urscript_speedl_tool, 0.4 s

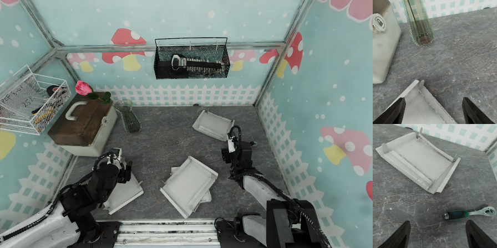R 229 700 405, 4 54 84, 97 -23 11, 71. L -289 650 296, 0 51 86, 99 13 -8, 71. Camera 796, 0 78 62, 100 0 0

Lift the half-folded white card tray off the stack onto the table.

speedl(in_tool([0.007, -0.045, -0.040, 0.21, -0.17, -0.16]), a=5) # right
rq_move(91) # right
speedl(in_tool([-0.009, 0.080, -0.043, -0.34, -0.06, 0.62]), a=5) # left
rq_move(93) # left
